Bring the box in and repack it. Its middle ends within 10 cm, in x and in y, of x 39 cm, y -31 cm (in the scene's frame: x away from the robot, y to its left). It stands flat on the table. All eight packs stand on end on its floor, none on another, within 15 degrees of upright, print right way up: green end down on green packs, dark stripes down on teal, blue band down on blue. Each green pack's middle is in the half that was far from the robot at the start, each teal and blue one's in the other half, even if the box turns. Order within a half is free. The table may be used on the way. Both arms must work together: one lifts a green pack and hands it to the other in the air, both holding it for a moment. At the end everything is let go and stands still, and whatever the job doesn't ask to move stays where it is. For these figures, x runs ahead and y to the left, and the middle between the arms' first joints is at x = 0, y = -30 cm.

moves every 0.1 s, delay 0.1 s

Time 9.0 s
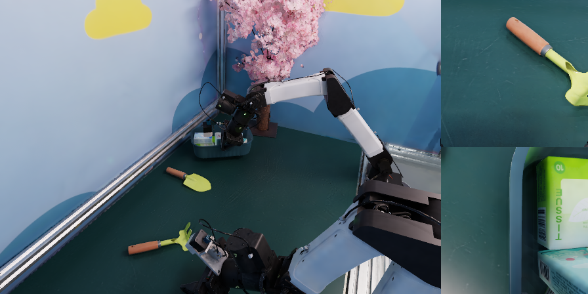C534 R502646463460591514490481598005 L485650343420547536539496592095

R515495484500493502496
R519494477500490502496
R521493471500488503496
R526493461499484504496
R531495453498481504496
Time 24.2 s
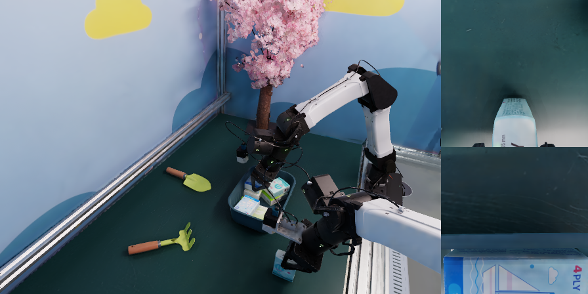C534 R533654424472595517549499587065 L541648349460590518544501590041

R500498500
R501498500
R502492501 L500501498
R504486501500500498500 L500501498
R504466501 L501495496499499499500
R503448500 L502487495498499499500
R503439500500496502500 L504468497499500499500
R507438502500492502500 L505449501
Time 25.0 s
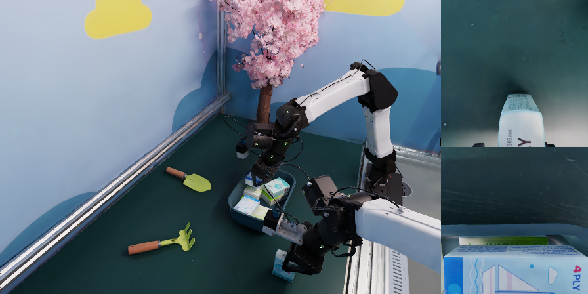C534 R532647424474595517549498587065 L542648347461591516544504590041

R513456509500483502500 L506447519503504498500
R516474516500475501500 L508457531503508496500
R523489527500465500500 L511479551501514493540
R526496531500458500500 L512493568501519491540
R525497532499452502500 L513498581502523490534
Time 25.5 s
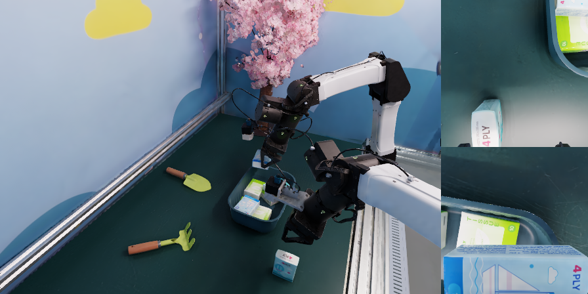C534 R538634431471595510528499596065 L543632359465591522551499586070

R523494530499449504500 L512496591505525490513
R523494528498447505500 L512495595507525490507
R524496527498446505500 L513498596508525490500
R527497526498445504500 L512503586507523491500
R530498525498445503500 L512507576506521491500
